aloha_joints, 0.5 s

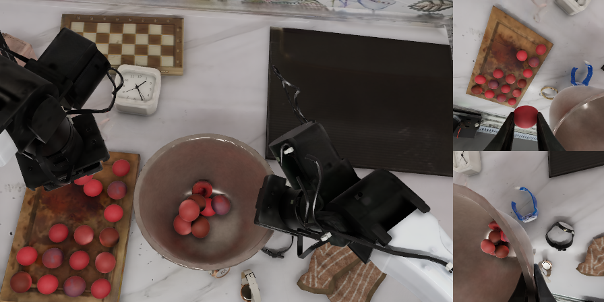R joints 33 72 59 -54 -3 47, 232 -137 160, 30 26 -92, -18 -93 -32, 8. L joints -32 95 94 -81 2 -55, 272 130 207, 9 -8 -99, 38 -92 11, 28. Camera -4 -7 863, 42 -9 -90, -4 -100 8
[-0.553, 1.665, 1.646, -1.421, 0.031, -0.953, 0.27, 0.576, 1.250, 1.024, -0.938, -0.049, 0.824, 0.08]

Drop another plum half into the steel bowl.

[-0.945, 1.880, 1.838, -1.242, -0.070, -1.327, 0.26, 0.576, 1.250, 1.024, -0.938, -0.049, 0.824, 0.00]
